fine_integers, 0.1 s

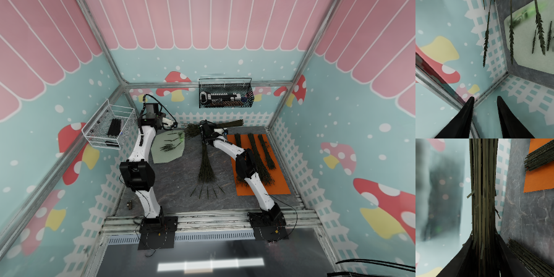R 581 -46 179, 85 -41 -32, -39 -10 -92, 36. L 548 322 299, 81 10 -57, -57 32 -76, 39. Camera -126 55 884, 65 -4 -76, -5 -100 2
58070,-4602,17900,-14137,17079,-14485,3630,54821,32181,29906,-13514,17893,-5856,3875

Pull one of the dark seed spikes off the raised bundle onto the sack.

58070,-4602,17901,-14121,17105,-14468,0,55461,32175,29172,-13731,17866,-5777,3870
